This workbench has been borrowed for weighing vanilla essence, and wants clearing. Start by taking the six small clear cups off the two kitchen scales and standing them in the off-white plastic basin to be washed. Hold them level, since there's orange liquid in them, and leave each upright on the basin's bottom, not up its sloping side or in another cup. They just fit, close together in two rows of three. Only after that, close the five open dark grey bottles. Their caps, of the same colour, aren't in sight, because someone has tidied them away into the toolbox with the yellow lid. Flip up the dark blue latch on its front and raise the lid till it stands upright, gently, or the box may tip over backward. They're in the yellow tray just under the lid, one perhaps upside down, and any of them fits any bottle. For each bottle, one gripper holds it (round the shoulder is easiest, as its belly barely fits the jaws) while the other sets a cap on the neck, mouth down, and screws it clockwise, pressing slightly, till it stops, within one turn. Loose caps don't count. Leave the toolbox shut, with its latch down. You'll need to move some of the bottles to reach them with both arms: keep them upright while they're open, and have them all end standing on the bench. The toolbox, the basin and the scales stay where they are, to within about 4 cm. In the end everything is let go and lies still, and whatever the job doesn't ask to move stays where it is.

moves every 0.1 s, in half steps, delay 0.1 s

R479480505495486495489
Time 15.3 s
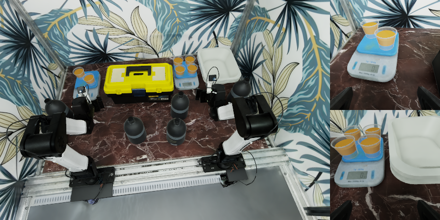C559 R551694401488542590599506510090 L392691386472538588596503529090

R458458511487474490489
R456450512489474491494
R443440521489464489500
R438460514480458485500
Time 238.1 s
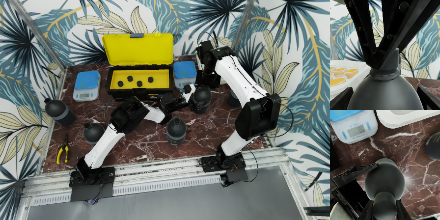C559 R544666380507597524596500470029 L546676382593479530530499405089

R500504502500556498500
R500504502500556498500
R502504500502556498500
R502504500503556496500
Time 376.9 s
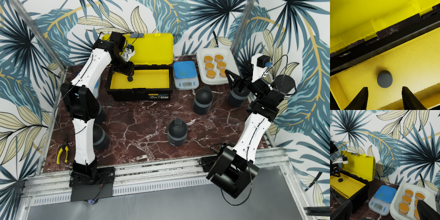C559 R568629378449497586586499551089 L447673414515593534592500462047

R558564506498520502500
R544548504498516502500
R546546506500518502500
R549552508500520500500
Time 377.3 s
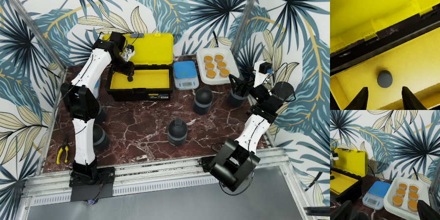C559 R574637379455498589589500545089 L447673414515593534592500462047

R563568510500526502500
R549552508500522502500
R550550506500524500500
R554546507503524496500
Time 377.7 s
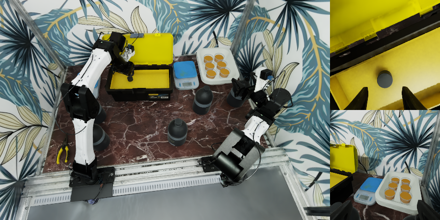C559 R581647380463499593593503537089 L447674414515593534592500462047

R563558508502528498500
R554552507500524500500
R544540504502522498500
R538524501505518495500
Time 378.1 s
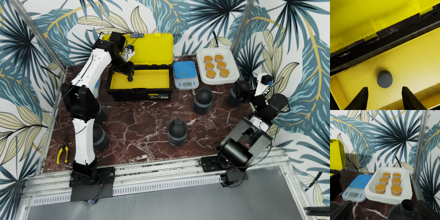C559 R588656382473499596596504527089 L447674414515593534592500462047

R538528501503518496500
R536532501500516498500
R530526500502514498500
R527522497500512498500
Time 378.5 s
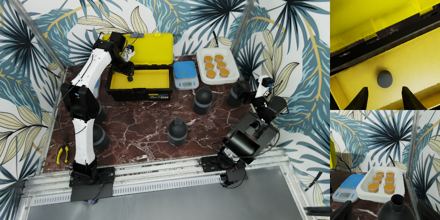C559 R592659383479498598598502521089 L447674414515593534592500462047

R523520497500512498500
R521518497500512500500
R521522497500510500500
R523524497498510502500
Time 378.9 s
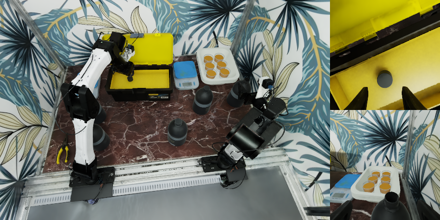C559 R595662384483497598598500517089 L447674414515593534592500462047

R519518496498510502500
R513512494498508502500
R509512493498506502500
R509512495497506504500
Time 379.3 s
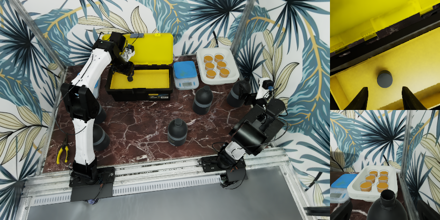C559 R596662384485497599599499515089 L447674414515593534592500462047

R509512495496504503500
R509514495496504503500
R507514495496504503500
R504514497495502505500
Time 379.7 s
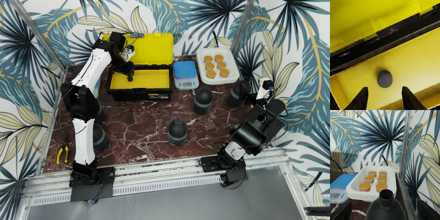C559 R597663383486497599599499514089 L447674414515593534592500462047

R502510498
R502506500
hold
hold
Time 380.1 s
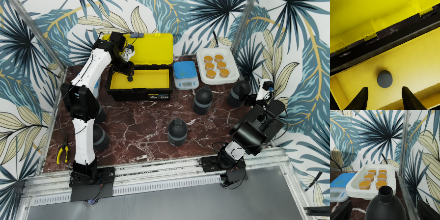C559 R597664383487498599599501513089 L447673414515593534592500462047

hold
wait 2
R496504518500500498494 L500516502500500500508
R494508531500500498494 L502530502500500500508
R495508540502500498488 L501542504
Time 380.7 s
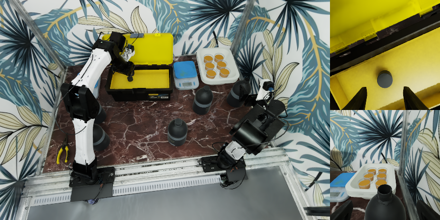C559 R597666384487499599599503513086 L447674414515593534592500462052

R496494534505500495488 L502536502
R502480531509500491488 L503522506
R500474528511500489488 L503516508
R498478528509500489491 L501518506
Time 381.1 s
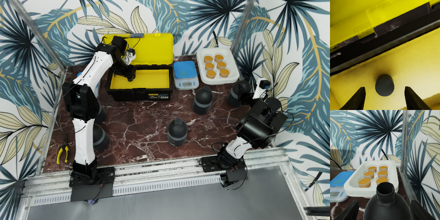C559 R597670388487502599599506513069 L447680414514593533592499462054

R497482526509500491495 L501520504
R499478526509500489500 L501516504
R499480526509500491500 L501518504
R499480526509498491500 L502518502
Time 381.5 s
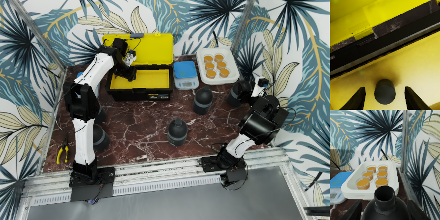C559 R596671391488502599599506512062 L447683415514593533592499462054

R498478518509498491500 L500514500
R498476514509498491500 L500508500
R497474510509498491500
R497474510509498491500
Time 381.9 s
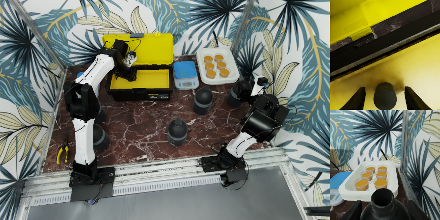C559 R597671393488502599599506512062 L447684416515593534592499462054

R497474510509498491500
R495474509509498491500
R497478508509498491500 L500494498
R497486504505498495500 L500492498
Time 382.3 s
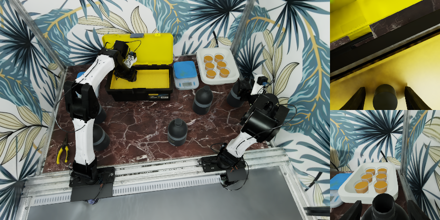C559 R596669394487500599599503513062 L447686416514593533592499462054

R500494502 L501492496
L501494496
L501494496
L501494496
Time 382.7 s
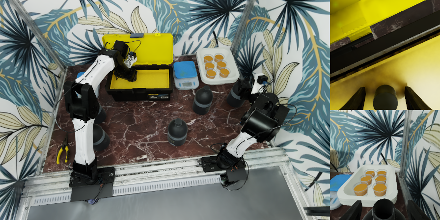C559 R596668394487498599599501513062 L447686416515593534592500462054

L501494496
R498502500500500500460 L500494498500500500460
R498502500500500500460 L500494498500500500460
R498502500500500500464 L500494498500500500478
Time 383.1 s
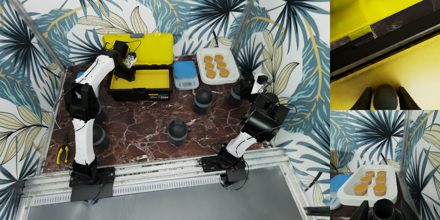C559 R596668394487498599599501513025 L447686415515593534592499461029

R500502498500500502483 L498494500500500502486
R500502498500500502483 L498494502500500500486
R500502498500500502483 L498494502500500500486
L499492504
